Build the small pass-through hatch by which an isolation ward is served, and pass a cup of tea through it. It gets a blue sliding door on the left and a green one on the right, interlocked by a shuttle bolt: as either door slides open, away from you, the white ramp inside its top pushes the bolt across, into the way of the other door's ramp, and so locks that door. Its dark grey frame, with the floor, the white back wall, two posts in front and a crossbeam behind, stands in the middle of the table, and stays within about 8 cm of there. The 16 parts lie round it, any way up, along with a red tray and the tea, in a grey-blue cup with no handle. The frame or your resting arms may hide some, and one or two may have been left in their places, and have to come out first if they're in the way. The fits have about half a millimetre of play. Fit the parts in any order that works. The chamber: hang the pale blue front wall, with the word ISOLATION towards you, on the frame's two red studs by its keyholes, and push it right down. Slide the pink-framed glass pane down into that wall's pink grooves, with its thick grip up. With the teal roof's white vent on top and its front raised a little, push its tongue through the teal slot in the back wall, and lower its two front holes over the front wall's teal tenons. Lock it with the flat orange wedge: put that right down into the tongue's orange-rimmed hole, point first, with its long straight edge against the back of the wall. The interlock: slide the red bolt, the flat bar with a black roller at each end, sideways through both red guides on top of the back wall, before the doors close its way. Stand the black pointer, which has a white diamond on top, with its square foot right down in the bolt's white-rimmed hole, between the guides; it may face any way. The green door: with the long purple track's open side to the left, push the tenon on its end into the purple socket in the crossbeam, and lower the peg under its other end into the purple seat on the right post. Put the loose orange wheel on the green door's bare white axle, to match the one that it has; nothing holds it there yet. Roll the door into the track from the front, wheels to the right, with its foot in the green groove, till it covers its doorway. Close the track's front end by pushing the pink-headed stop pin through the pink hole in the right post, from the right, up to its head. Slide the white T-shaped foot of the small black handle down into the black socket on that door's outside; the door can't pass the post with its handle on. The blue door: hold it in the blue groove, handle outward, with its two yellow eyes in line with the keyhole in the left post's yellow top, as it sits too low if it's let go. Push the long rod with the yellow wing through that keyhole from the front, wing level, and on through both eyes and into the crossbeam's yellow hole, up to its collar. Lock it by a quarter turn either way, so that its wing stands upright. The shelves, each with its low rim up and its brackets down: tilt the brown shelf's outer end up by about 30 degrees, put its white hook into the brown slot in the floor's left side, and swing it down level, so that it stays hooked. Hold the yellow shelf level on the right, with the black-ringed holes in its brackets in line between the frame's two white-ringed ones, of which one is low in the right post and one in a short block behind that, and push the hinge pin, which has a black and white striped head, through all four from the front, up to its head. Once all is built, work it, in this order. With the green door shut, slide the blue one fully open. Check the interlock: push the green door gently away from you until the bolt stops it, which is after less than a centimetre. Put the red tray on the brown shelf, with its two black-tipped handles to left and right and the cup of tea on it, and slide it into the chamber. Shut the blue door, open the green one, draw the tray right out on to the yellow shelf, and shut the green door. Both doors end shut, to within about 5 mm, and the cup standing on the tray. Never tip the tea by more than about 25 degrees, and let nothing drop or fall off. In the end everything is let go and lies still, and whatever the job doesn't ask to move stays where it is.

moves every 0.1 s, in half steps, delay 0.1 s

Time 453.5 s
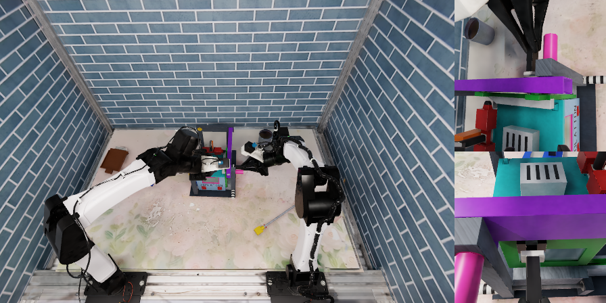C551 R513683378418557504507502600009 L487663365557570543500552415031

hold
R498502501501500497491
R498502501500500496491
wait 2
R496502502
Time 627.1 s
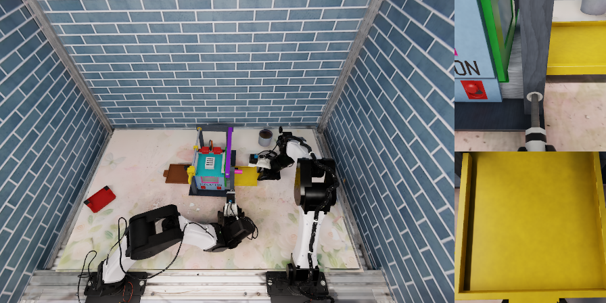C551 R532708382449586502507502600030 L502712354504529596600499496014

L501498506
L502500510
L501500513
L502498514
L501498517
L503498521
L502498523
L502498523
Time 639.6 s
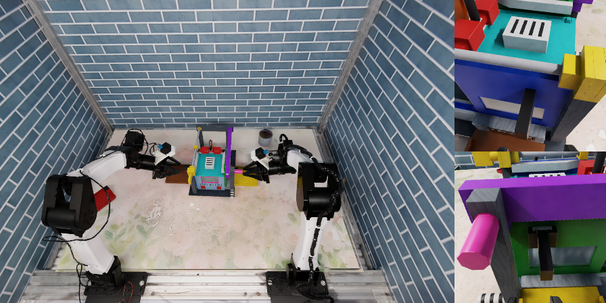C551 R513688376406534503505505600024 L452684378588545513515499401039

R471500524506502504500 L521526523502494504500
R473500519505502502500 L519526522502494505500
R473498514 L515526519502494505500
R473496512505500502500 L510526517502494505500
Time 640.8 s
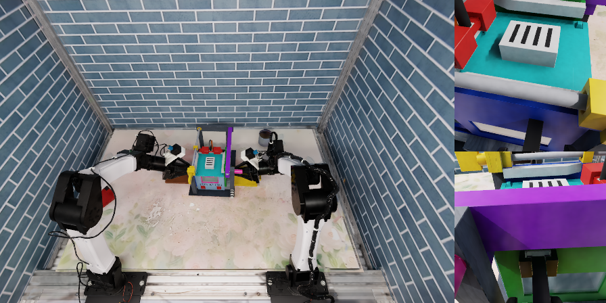C551 R506690378405532504506505600024 L458689380588546514516499401039

R494496507 L497504508
R494496507 L498500505
R494496507
R494498505
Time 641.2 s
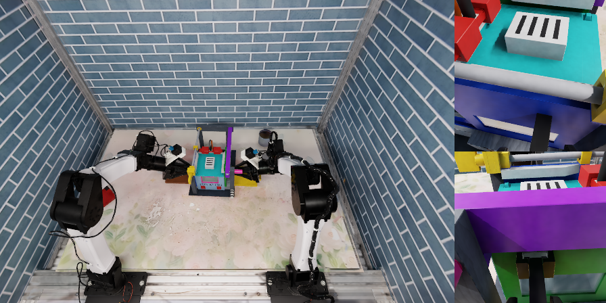C551 R505689378405532505507504600024 L457689381587547515517500401039

R495498504
hold
hold
hold
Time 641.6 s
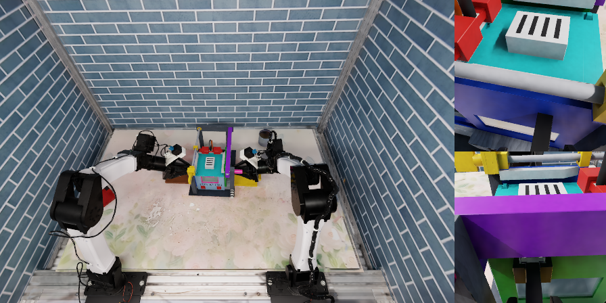C551 R505689379406532506507503600024 L457689381587547515517500402039

R500500500500500500487
R500500500500500500487
R500500500498500501494
hold
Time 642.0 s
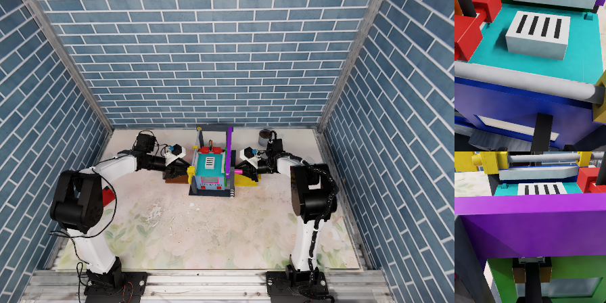C551 R505689379406532506507503600011 L457689381587547515517500402039

hold
hold
R500500496
R500500491
R500500491
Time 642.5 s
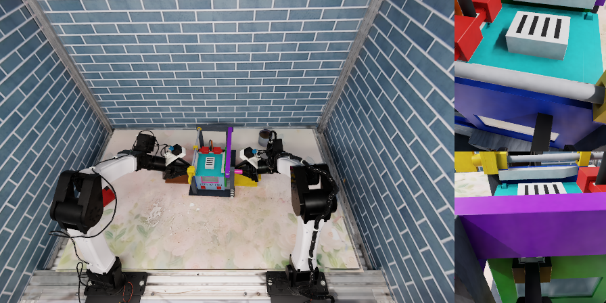C551 R505689379406532506507503600011 L457689381587547515517500402039

R499498494
hold
hold
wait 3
L500498500500500500477
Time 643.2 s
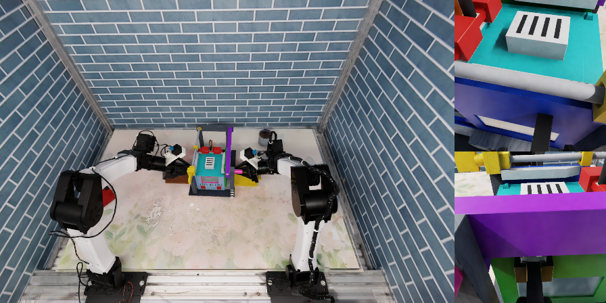C551 R505689378406532506507503600011 L457689381587547515517500402039

L500498500500500500477
L500498500500500500487
hold
hold
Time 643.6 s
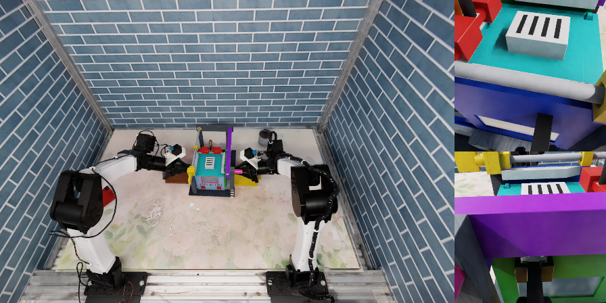C551 R505689378406532506507503600011 L457689381587547515517500402017

hold
L500498515
L498498529
L497500543
L500510544
L499514542
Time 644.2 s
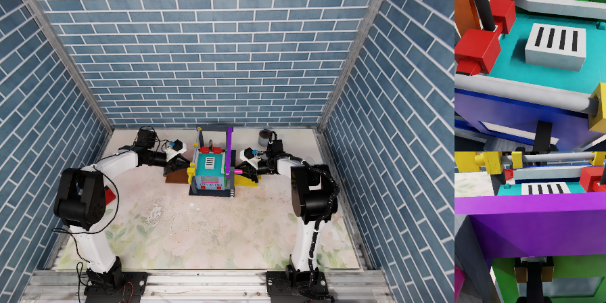C551 R505689378406532506507503600011 L458687387587547516517501402017

L497514541
L495512542
L494512545
L492512545
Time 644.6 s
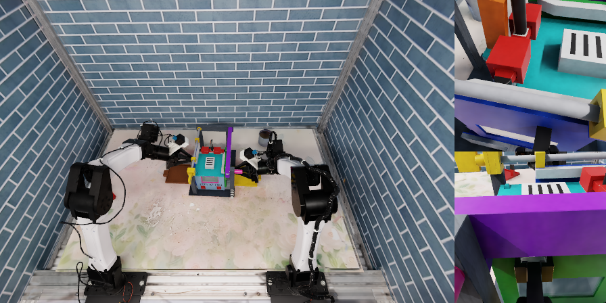C551 R505689378406532506507503600011 L459687395587547515517501401017

L492514545
L491516539
L491518535
L491518528
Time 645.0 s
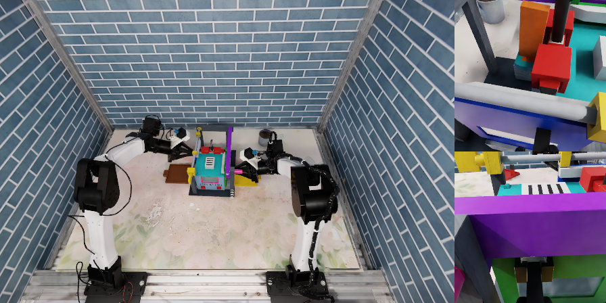C551 R505689378406532506507503600011 L460687401587546515517501401017

L491518524
L489518520498498501500
L490518518
L489518514
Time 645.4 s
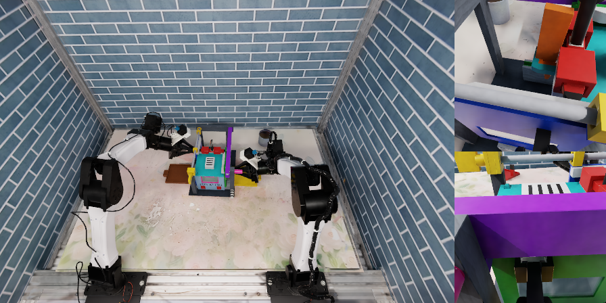C551 R505689378406532506507503600011 L460687404587546515517501401017

L490518518
L489518520
L489518520
L489520514
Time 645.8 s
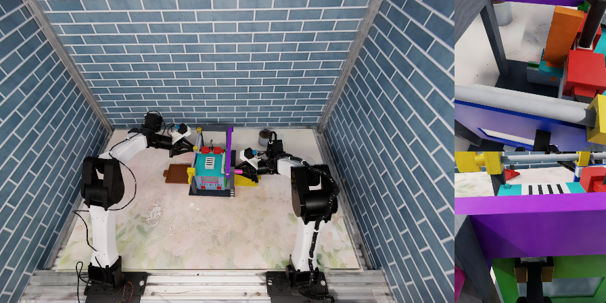C551 R505689378406532506507503600011 L460686407587546516517502401017

L488522508
L488522503
L488522503
L488522503
L488522503
L489520505
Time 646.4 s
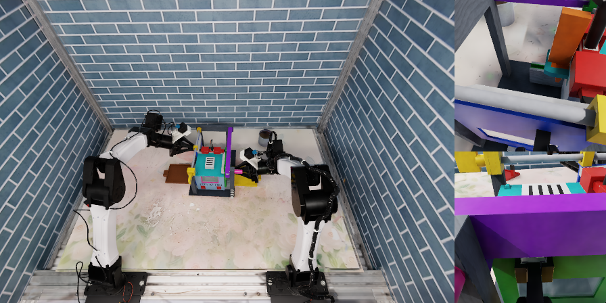C551 R505689378405532505507503600012 L460687407587546516517502401017

L491518504
L496510502
hold
hold
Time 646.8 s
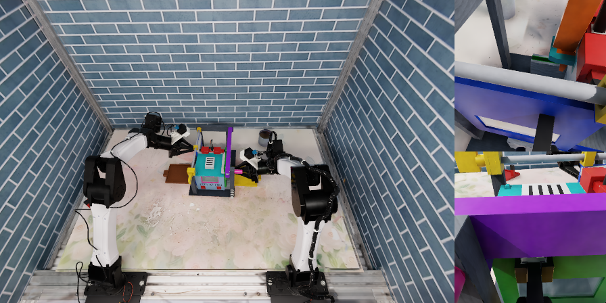C551 R505689378405532505507503600012 L459690408587547515518499402017

hold
L502496499
L502496499
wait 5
L500496500500500500512
L498496501500500500512
L500496500500500500507
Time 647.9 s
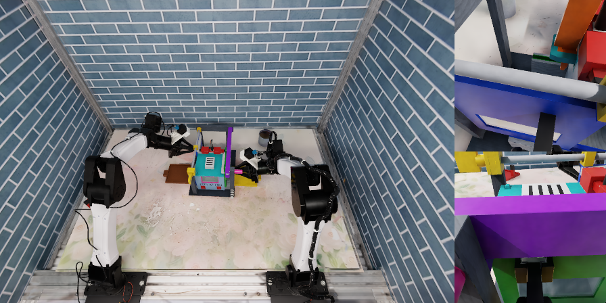C551 R505689378405532505507503600012 L458690408587547516518500402028

L502494499
L502494499
L502494499
R502500504 L502494499
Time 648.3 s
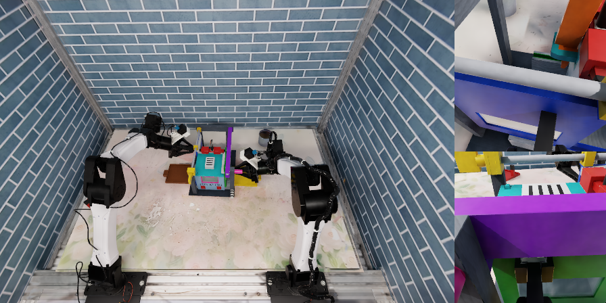C551 R505689378405532505507503600012 L458690408586548516518500402028

R504500509 L502494499
R503500512 L500494500
R504498518 L502494499
R501498522 L502496499
R502502523
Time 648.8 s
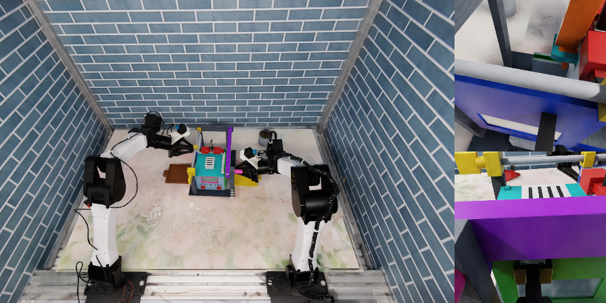C551 R505688378405532505507503600012 L458690408586548516518500402028

R502508523
R503512525
R503516521
R503518516
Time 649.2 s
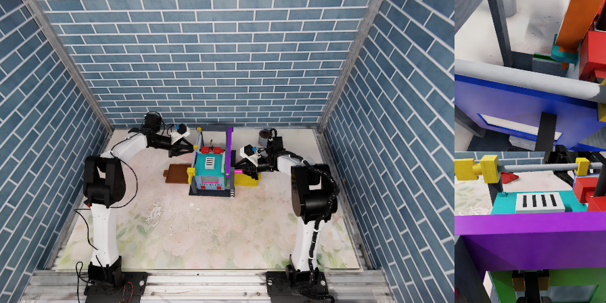C551 R505686380405532505507503600012 L458690408586548516518500402028

R504518514
R502518514
R502518514
R502518514
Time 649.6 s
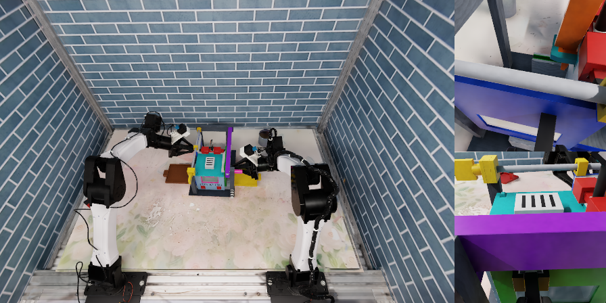C551 R505687380405531505506503600012 L458689408587547516518500402028

R503518512
R502514510
R504512509503502497500
R504510509504504494500
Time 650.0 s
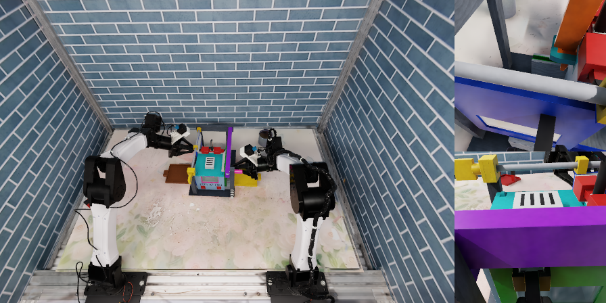C551 R504688380405530503505504600012 L458689408587547516518500402028

R503510507504504494500
R503508507502504495500
R503508507502504495500
R503508507
R502508505
R502508505
R502508505
R502506505
R502506505
R502506505
R502506505
R502506505
R502506505
R503506507
R505506511
R504506514
R505506515
R505506515
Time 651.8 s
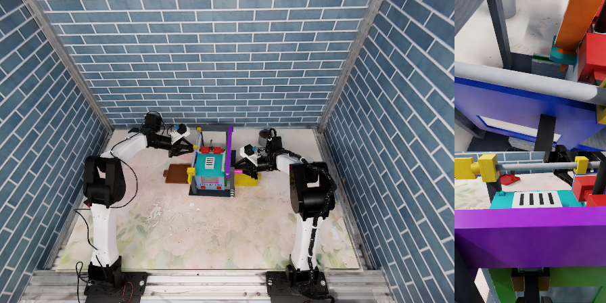C551 R504688381405530504505504600012 L458689408587547516518500402028

R504506514
R504506514
R504506514
R504506514
R504506514
R504506514
R504506514
R504506514
R504506514
R504506514
R504506514
R504506514
R504506514
R504506514
R503506507
R502506499
R502508499
R501508493
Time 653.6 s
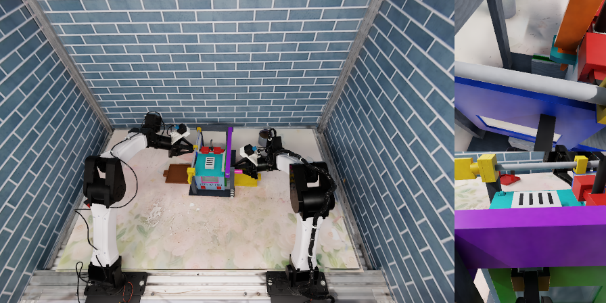C551 R504688381405530503505504600012 L458689408587547516518500402028

R500506489
R500504485
R499496478
R497484473
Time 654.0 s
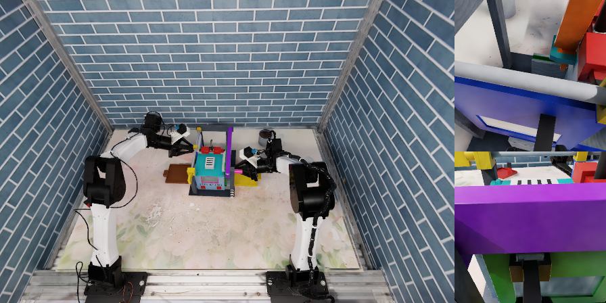C551 R505692381406534506508502600012 L458689408587547516518500402028

R494476472
R492464473500494509500
R489456472499492512500
R489456472498490514500
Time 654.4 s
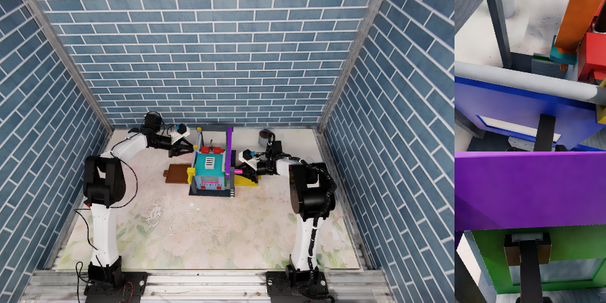C551 R506695381408538509510501599012 L458689408587547516518500402028

R489456470498490514500
R489456470498490514500
R491460471497490512500
R494470476495492513500
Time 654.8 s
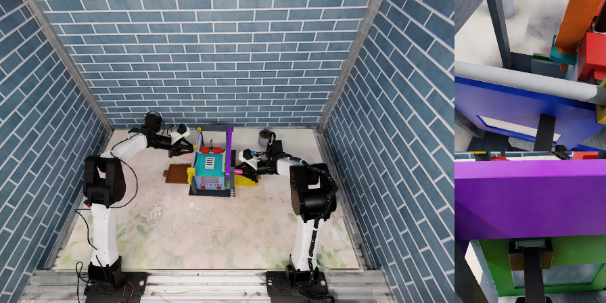C551 R505691380407536509509500600012 L458689408587547516518500402028

R494484481493494510500
R494492487497494508500
R497496493498496505500
R498496496
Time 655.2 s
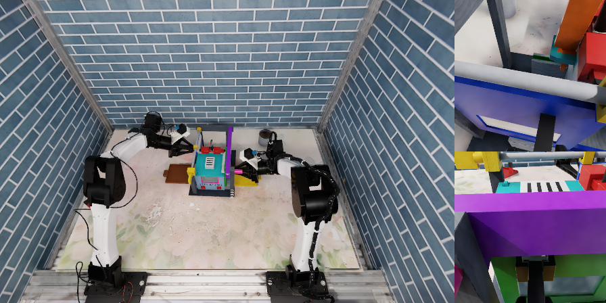C551 R505689378406532506507503600012 L458689408587547516518500402028

hold
hold
hold
hold
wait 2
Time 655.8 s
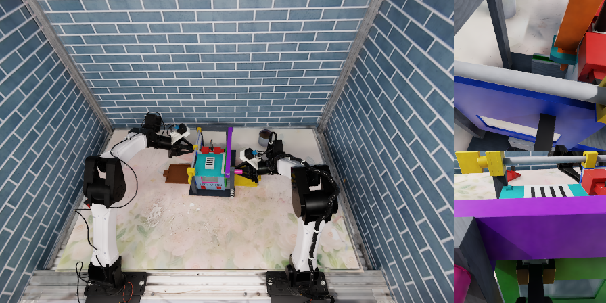C551 R505689377405532505506503600012 L458689408587547516518500402028

hold
hold
hold
R499502503499502498511
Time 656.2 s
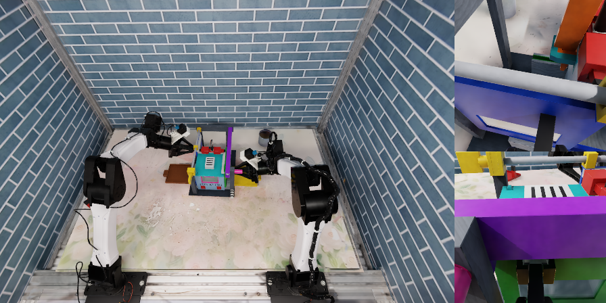C551 R505689377405532505506502600015 L458689408587547516518500402028

R499502503499502498511
R499502503499500498507
hold
hold
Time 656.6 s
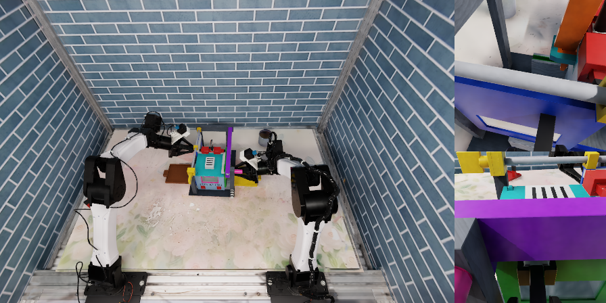C551 R505689377405532505506503600023 L458689408587547516518500402028

R502500504
R518498505 L486492498
R535494504502502499500 L473484494
R557490500 L451468489
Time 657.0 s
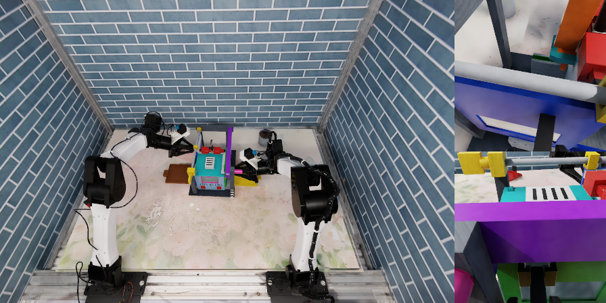C551 R507687378406532506506501600023 L457689407587548515518499402028

R579490495 L428456486
R563496489 L436458489
R559508484486502498500 L431460489498494501500
R556518483479504492500 L430466486491490504500
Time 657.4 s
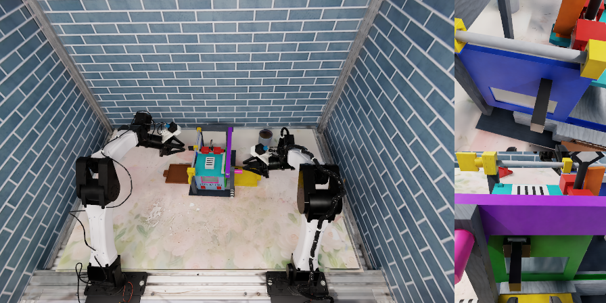C551 R518684380407534509509498600023 L446685406586548518521499402028

R558516491479506488500 L432472485489486505500
R555526510477512478500 L419482486483476510500
R544540520471514469500 L414494489478470514500
R530550532466518465540 L414508484470464516513
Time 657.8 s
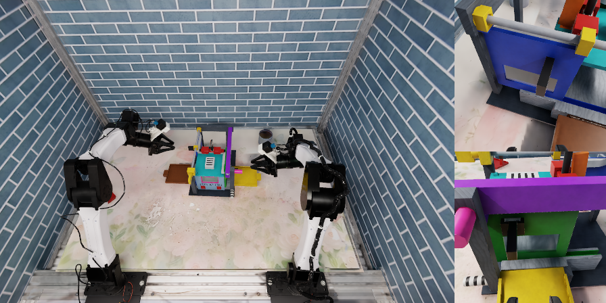C551 R525683382410542512514501599023 L436680405583551523529495405028

R524556544463524462540 L413522482464458518513
R525556550466532463540 L414530480462456517507
R525554559468536464533 L415530481463454519500
R529548568474542466523 L415526481466454517500
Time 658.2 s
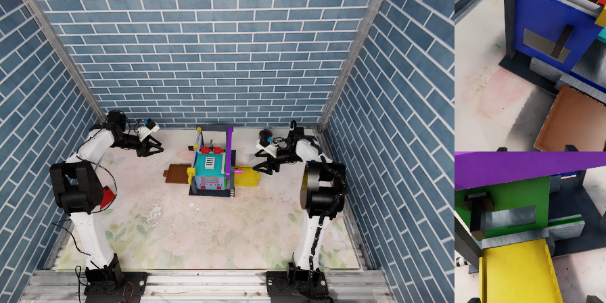C551 R527688389421559516526509596088 L424682402574560530548485414040

R532542576479546468507 L414524480466452517500
R537538578483548472500 L415524477468450517500
R538536579485552476500 L414524475468450517500
R543530580488554479500 L415522473470450516500
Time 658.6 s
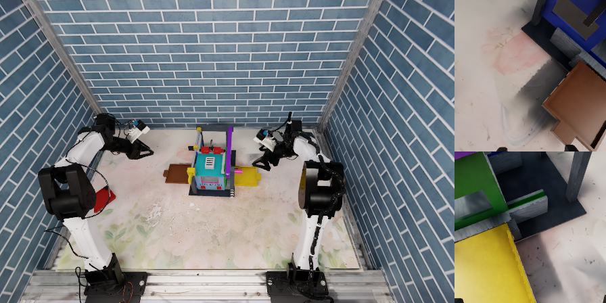C551 R532690400437572527549510586095 L411684398561571537569476431040

R543526580492556482500 L416520474470448516500
R545520581495556485500 L416520470472448515500
R548516582498556486500 L417520467472448515500
R552512582500556489500 L415520462473446514500
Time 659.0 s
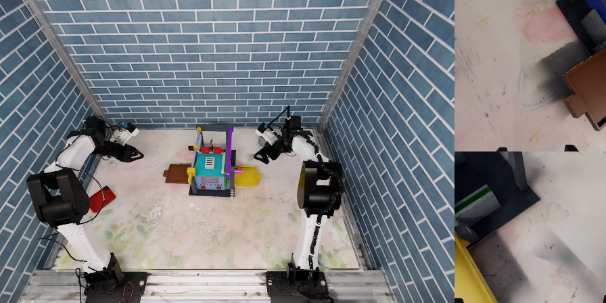C551 R537691410451578540570507571095 L400685393547578540584474453040

R554510581502558490500 L415518462473446514500
R554512581504558494500 L417516456473446514500
R555512583506558495500 L417514456475446513500
R552520591510556498500 L420516450475444513500
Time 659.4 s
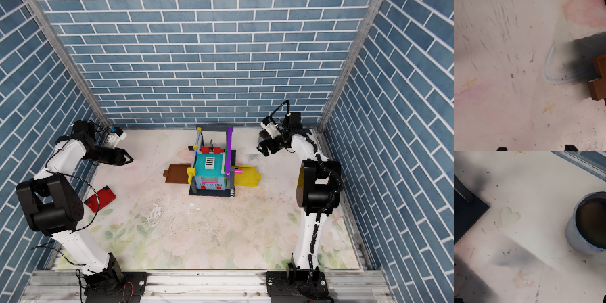C551 R543691418464579550584504554095 L391685388535584542593474474040

R549524599513554499500 L421516446475444513500
R536530589511544500500 L420514444475444513500
R525532579511532500500 L421512441477444513500
R515524552508522499500 L421514437477444513500
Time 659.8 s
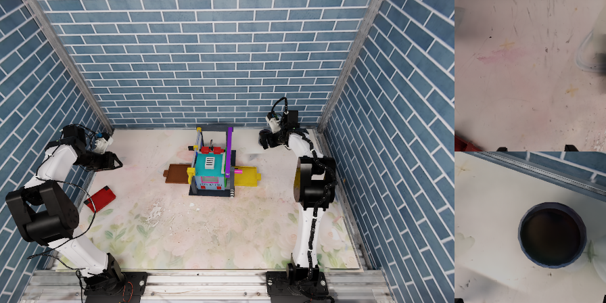C551 R548695429476578558593502536095 L381685380520589542597478501040

R512514536506514499500 L426514433477444513500
R509506525506510499500 L427512430477444513500
R509502525506508499500 L428512429478442514500
R507508521506506499500 L429514425478442514500
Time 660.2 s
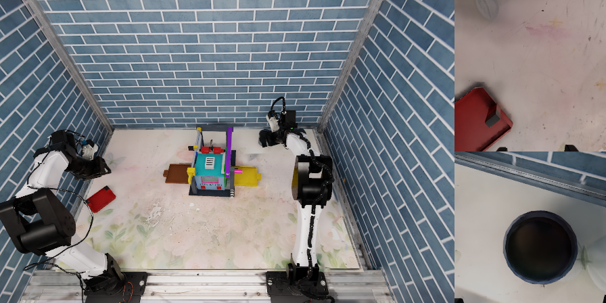C551 R549695432479577560595501532095 L371685369504593537594484530040

R506508519506504499500 L430516422478442514500
R505510515 L431518421480442514500
R504508509 L435518424481446515500
R502504505 L449516442483458512500
